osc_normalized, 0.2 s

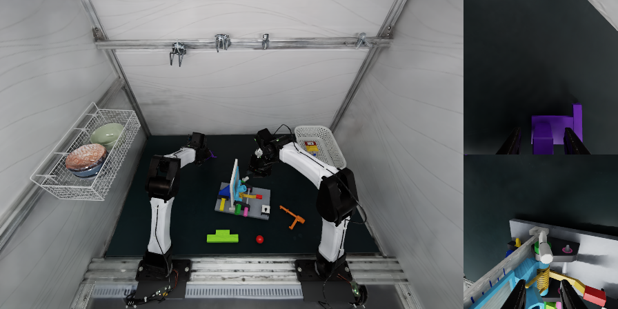R 354 -44 147, 9 43 -90, -17 -88 -43, 31. L 559 203 31, 59 -9 -80, 41 -82 39, 42. Camera -134 37 862, 65 1 -76, 0 -100 -1

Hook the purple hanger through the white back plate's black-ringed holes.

[0.000, 0.000, 0.000, 0.000, 0.000, 0.000, 0.34, 0.002, -0.002, -0.001, 0.000, 0.000, 0.000, 0.21]
